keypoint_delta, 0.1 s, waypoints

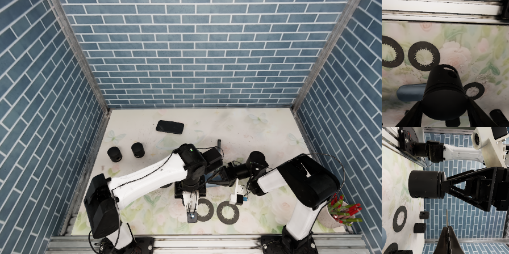R 74 722 330, -96 -1 -29, 3 -100 -6, 2. L -7 716 272, -3 100 -2, -100 -3 -6, 56. Camera 889, 0 77 64, 100 0 0

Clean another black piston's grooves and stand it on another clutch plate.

R498513494502499498501508501 L504499501544501506464498502
